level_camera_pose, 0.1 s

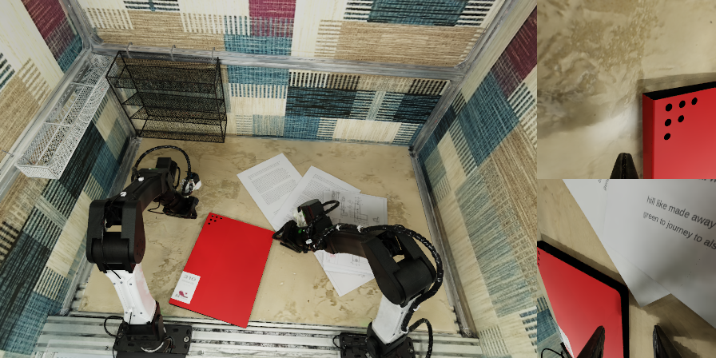R 60 942 412, -67 71 21, 68 70 -21, 36. L -225 918 482, 37 93 5, 89 -34 -31, 0. Camera 967, 2 82 57, 100 -3 0
R515736353433571521568570479036 L444729371537593505589466469000

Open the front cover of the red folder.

R515737352433572518569569478036
